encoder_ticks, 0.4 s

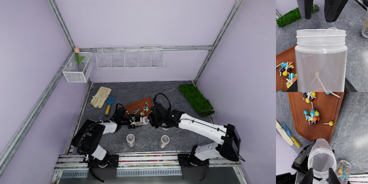R joints 54 81 63 -36 1 107, 226 -7 157, 36 45 -81, -70 -44 -56, 25. L joints -25 88 27 24 49 50, 246 48 82, 16 -90 -40, -95 -3 -31, 55. Camera -130 74 894, 64 -1 -77, -2 -100 0
2657,2974,2765,1636,2064,3265,25,1765,3052,2361,2317,2600,2617,55

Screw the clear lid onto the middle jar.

2582,2946,2790,1477,1972,2828,26,1765,3052,2361,2317,2600,2618,40
